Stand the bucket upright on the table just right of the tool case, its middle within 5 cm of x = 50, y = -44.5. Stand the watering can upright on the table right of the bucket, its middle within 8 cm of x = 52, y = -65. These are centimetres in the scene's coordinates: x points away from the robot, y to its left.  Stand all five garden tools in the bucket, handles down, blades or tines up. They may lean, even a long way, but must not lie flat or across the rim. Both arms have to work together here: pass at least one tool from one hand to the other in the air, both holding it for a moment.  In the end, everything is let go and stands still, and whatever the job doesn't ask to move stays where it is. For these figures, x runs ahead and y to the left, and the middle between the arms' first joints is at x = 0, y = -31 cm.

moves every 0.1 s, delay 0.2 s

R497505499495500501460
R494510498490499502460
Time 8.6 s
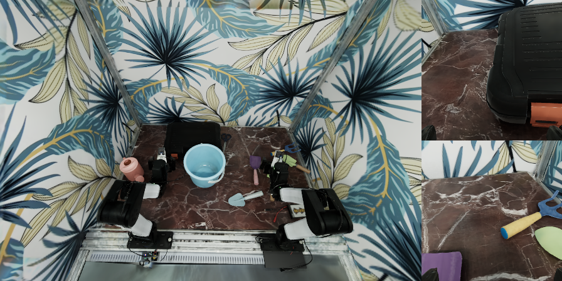C552 R595690375522533592597496478093 L436693378480534592598517515093

R490514497485499503477
R486512496482498505500
R483512493480498506500
R483515489476498506500
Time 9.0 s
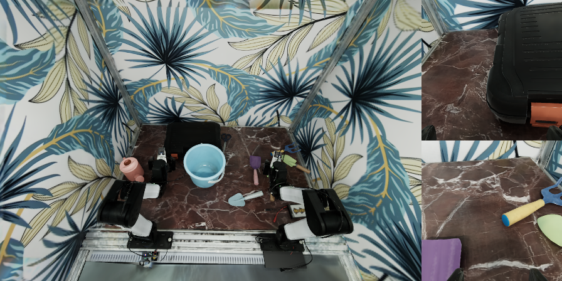C552 R593695374521546586598494479052 L436693378480534592598517515093

R482518484474498506500
R481518480472498506500
R481517476472499506500
R481515474472499506500
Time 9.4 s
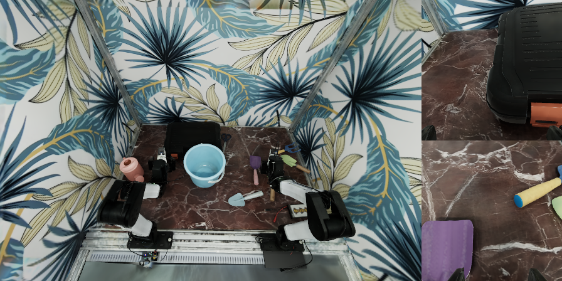C552 R589699372517563575598495482052 L436693378480534592598517515093

R481513473471499506500
R482512471470499506500
R482511469470500506500
R483510468471500506500
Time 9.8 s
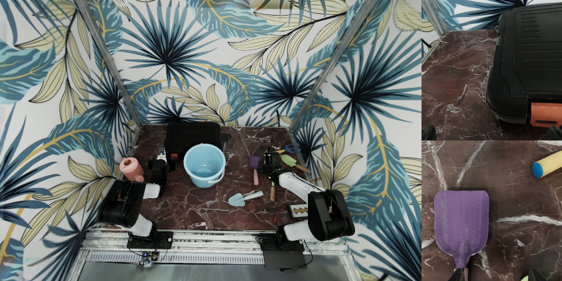C552 R583700368511582557599497485052 L436693378480534592598517515093

R486508471476500505500
R488506474478500504500
R489505476481500503500
R489503479483500503500
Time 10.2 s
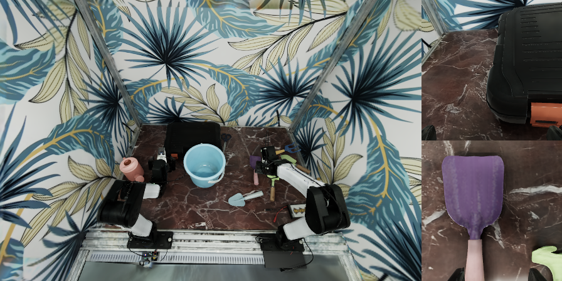C552 R579702363507592539599499485052 L436693378480534592598517515093

R490501481485500503500
R491501483485500503500
R491501484485500503500
R491502484485500502500
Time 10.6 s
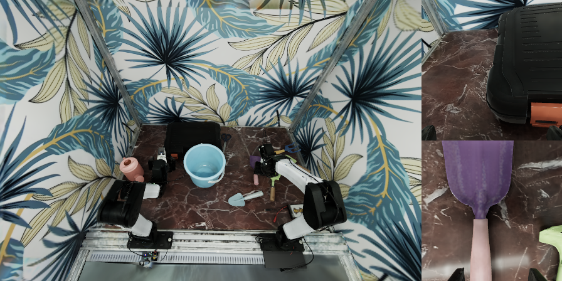C552 R577702360505596529599500485052 L436693378480534592598517515093

R492501485488500502500
R494501487491500501500
R496500490494500501500
R497499493496500501500
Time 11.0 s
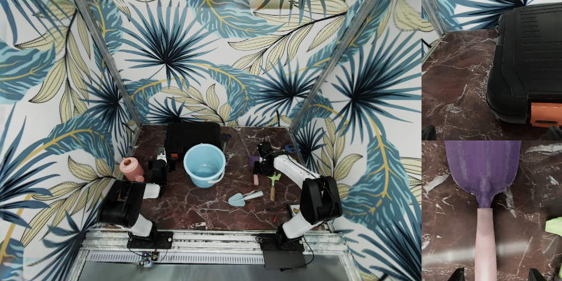C552 R576703358503598520599500485052 L436693378480534592598517515093

R497499495496500501500
R497499495497500501500
R497499496
R498500496
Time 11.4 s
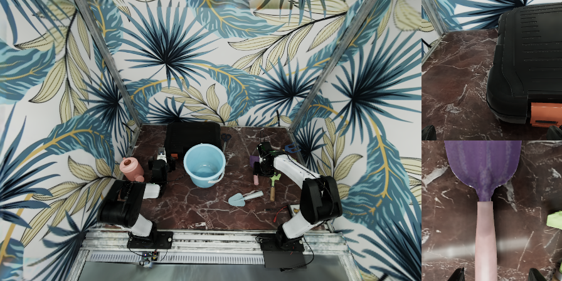C552 R575702357503598518599500485052 L436693378480534592598517515093

R499500498
hold
hold
hold
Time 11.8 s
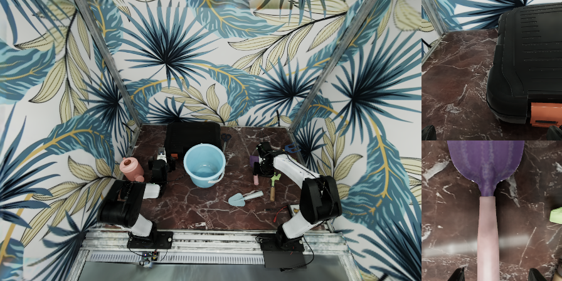C552 R575702356502599516599500485052 L436693378480534592598517515093

hold
R498513501
R496527502
R496537502
R498541502
R500533505
R500526508
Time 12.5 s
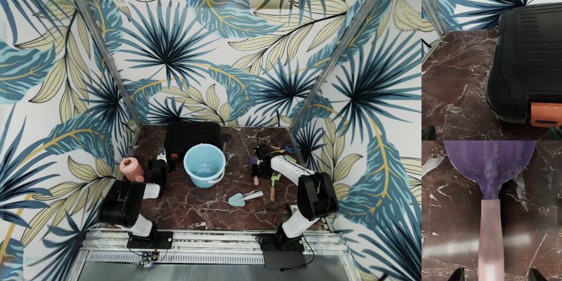C552 R574712356503599514599499485052 L436693378480534592598517515093

R500516506503500500500
R501510503
R502506501501500499492
R502506498500500499492
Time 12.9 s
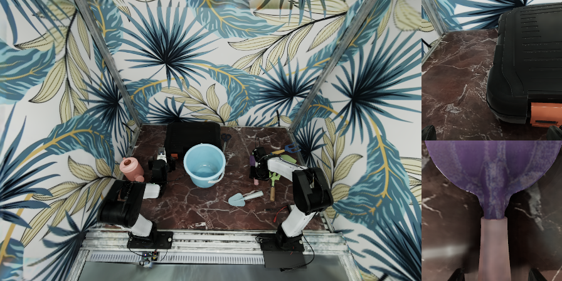C552 R574716358502599516599500485050 L436693378480534592598517515093

R502506497500500499495
R502505497
R502503498
R502503498
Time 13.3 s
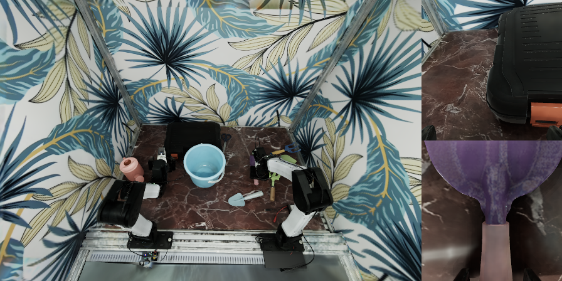C552 R574717358502599516599500485044 L436693378480534592598517515093

R501503498500500500460
R502503498500500500460
R502503497499500499478
R502503497499500499479
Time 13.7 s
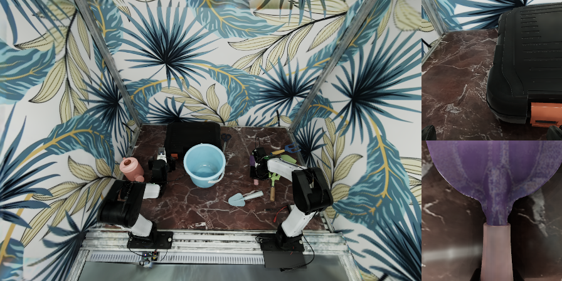C552 R573717358502598517599501485022 L436693378480534592598517515093

R503503497499500499479
R503503497499500499479
R502493497 L505493504497504498460
R502484496 L510486508494507496460
R498471495501498499490 L518473511491512493473
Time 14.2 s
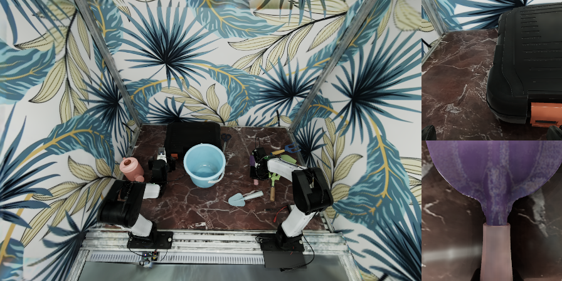C552 R573717358502598517599501485022 L437694377481537591598517513064

R494458495503496499490 L522461514490514491493
R487448496507491500490 L524462506486516489500
R482442499512489501490 L527468498481518488500
R478445496514486501490 L529473489478519488500
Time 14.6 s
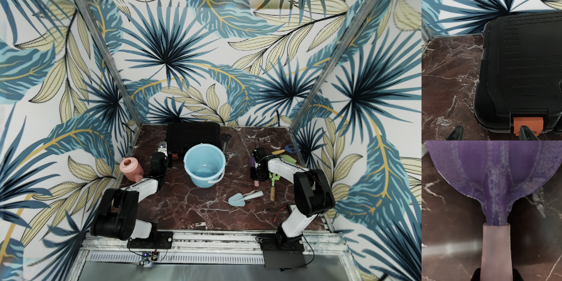C552 R572712355501599516599500488022 L442681382494541591599511502047

R476448493514484501490 L531472484477519487500
R475453491515483500490 L534471478477519487500
R476457489514483500490 L536469473477519487500
R477460487515483500490 L539469469477519487500
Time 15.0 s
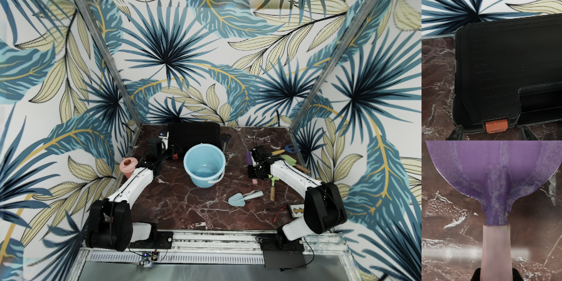C552 R563698353495596529600504504022 L450669382514556582599500483047

R477461486515483500490 L543470466478519487500
R479463487514484501490 L543477466478518488500
R480464489514485501490 L545484466478518489500
R485470492512488501490 L538491470480515491500
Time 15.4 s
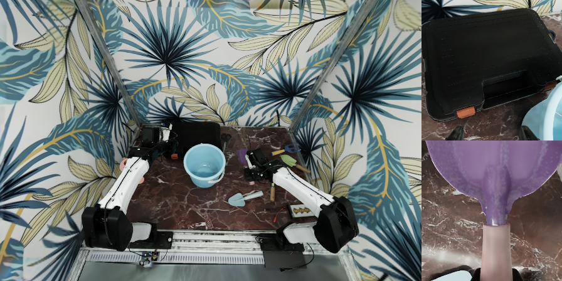C552 R553687347487591539597503525022 L461655375535567566593485466047

R485471491512488501490 L537488470482514491500
R484471491513488501490 L537484470483514491500
R485471492513489501490 L536482473486513492500
R483469493513489502490 L537480473486513491500
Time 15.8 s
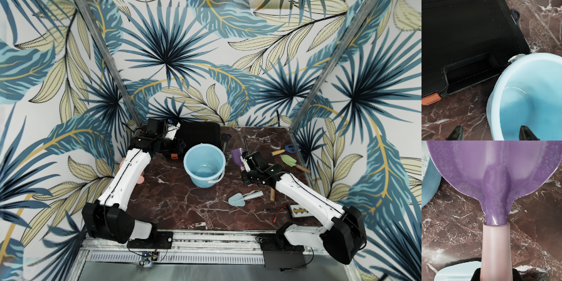C552 R548683344482588544593501537022 L471652369546573551587474458047

R483468494514489503490 L538481471485513491500
R483469494514490503490 L535482473485513492500
R482467494514489504490 L536482472485513492500
R481467494515489504490 L537482470484513491500
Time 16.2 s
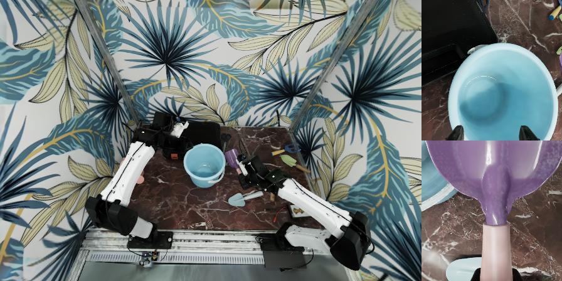C552 R542678339476585547588498548022 L481645363556574536579464451047

R483469495514490505490 L534484471485512492500
R483468496514490505490 L532485472485512492500
R485469497514492505490 L528487474486511493500
R486470498513493505490 L526488476487510493500
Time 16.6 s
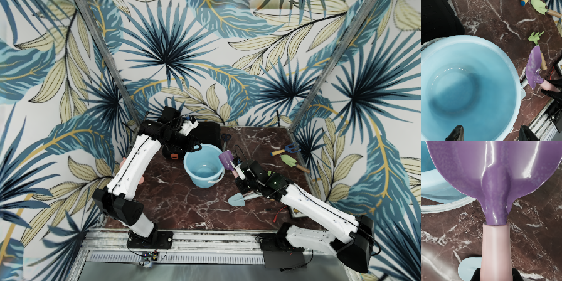C552 R537674335469581550581495558022 L491641357564574520571454447047

R487471499512494505490 L523489478489509494500
R492474502510497505490 L516491482491506495500
R492475503510497506490 L513492485492505496500
R493474503510497506490 L512492486493505496500
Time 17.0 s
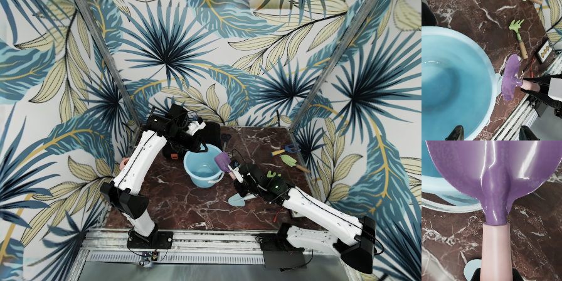C552 R533671332465578552576492564022 L498638353568573509565446446047

R492473502510497507490 L513492488494505496500
R492474501509497506490 L513493488494505496500
R492476501509497506490 L513493488494505496500
R493476502509497506490 L513493488494505496500
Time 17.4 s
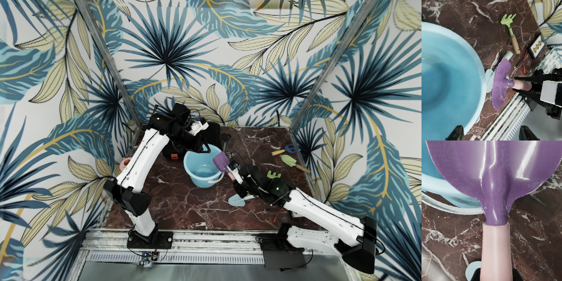C552 R532670331463576553574490567022 L500637351569572503562443446047

R493475502509498506490 L512493489494504496500
R494476503508499506490 L509494490495503496500
R495477504507499506490 L507494492496502497500
R496478505507500506490 L505495493496502497500
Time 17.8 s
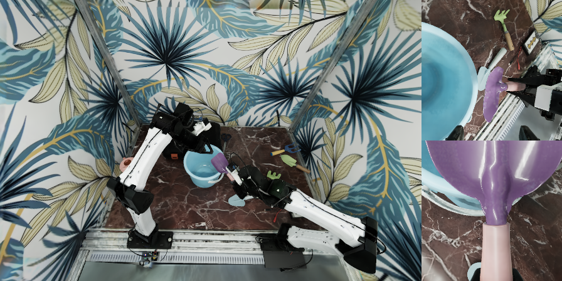C552 R530669330461575553572489568022 L502637349570572499560441446047

R497478506507500506490 L505495493497502497500
R497478506506500506490 L505495494497502497500
R497478506506500506490 L505496494497502497500
R497480505506501506490 L504496495498502498500
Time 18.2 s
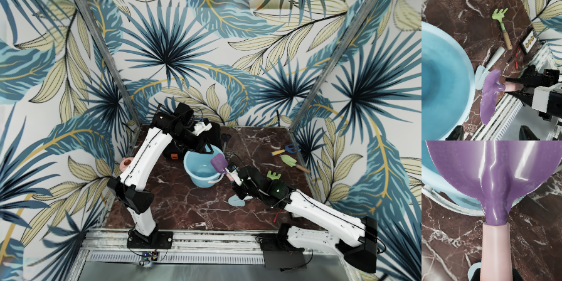C552 R530669330461575553572488569022 L503636349570571498560440447047

R497483505505501505490 L503498497
R498487504503501504490 L501498498
R498492502 L500500499
R499496501
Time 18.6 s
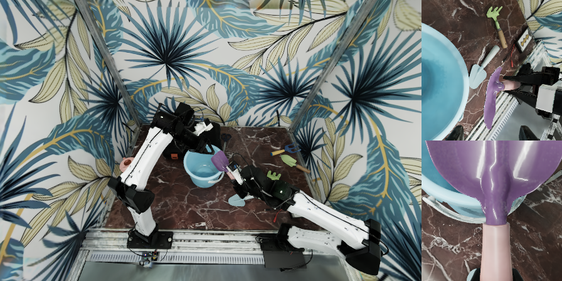C552 R530664331458571557572488568022 L504635347571570496558438447047

hold
hold
hold
L510508503502502499500
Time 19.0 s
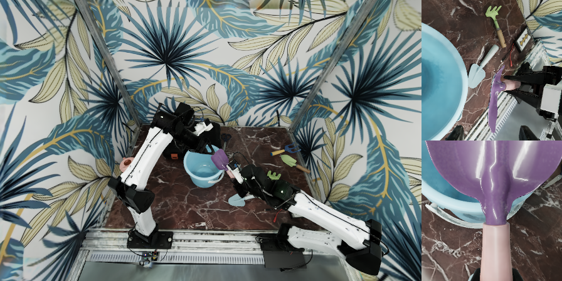C552 R530663332457570558573489568022 L504635347572570496558438447047

L521516504504503498500
L527522505504503498500
L526520505504501498500
L520511507506499497500
L516507508506498498500
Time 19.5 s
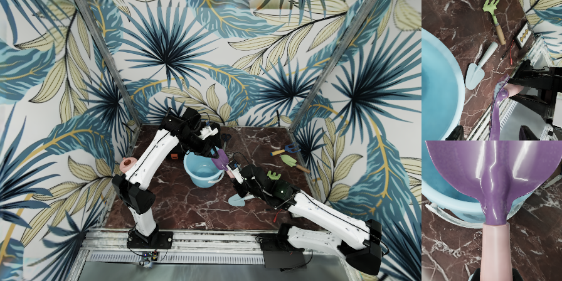C552 R530663332457570558573489568022 L512644346571569491554436445047

L509501507506497498488
L503496506506497499488
L499496505505497499494
L497495503505497500500
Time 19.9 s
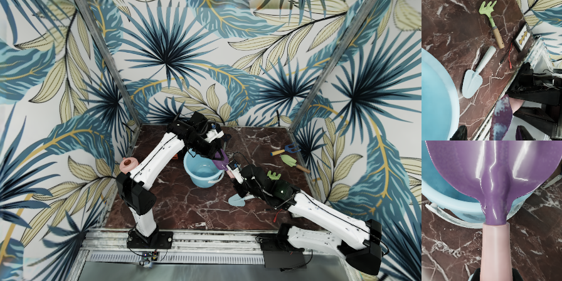C552 R530663332457570558573489568022 L516646347573568492553436445036

L496495502504498500500
L496495502504498500500
L497495501503498500488
L497497501502499500488
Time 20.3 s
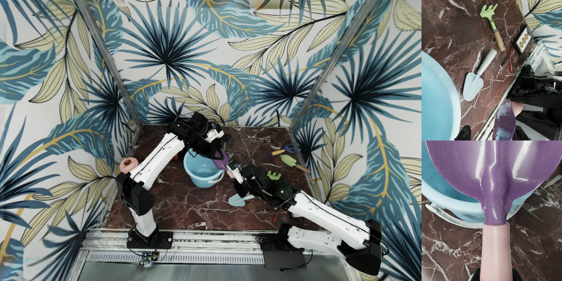C552 R530663332457570558573489568022 L516646348573568493554437444036

L498500502501499501493
L499502501
L500502501
hold
